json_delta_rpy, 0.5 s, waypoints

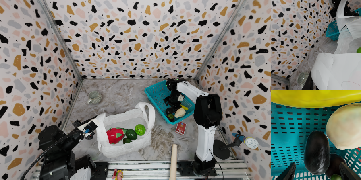R 373 -225 61, -15 -4 -99, -85 -51 15, 78. L 184 235 302, 82 -54 -17, -53 -61 -59, 7. Camera -54 60 794, 64 -2 -77, -1 -100 1

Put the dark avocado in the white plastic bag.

{"right": {"position": {"x": -7.5, "y": -1.7, "z": -30.6}, "rotation": {"roll": -1.0, "pitch": 2.7, "yaw": -1.1}, "grip": 0.75}, "left": {"position": {"x": -0.2, "y": -0.3, "z": 0.0}, "rotation": {"roll": 0.0, "pitch": 0.0, "yaw": -0.1}, "grip": 0.00}}
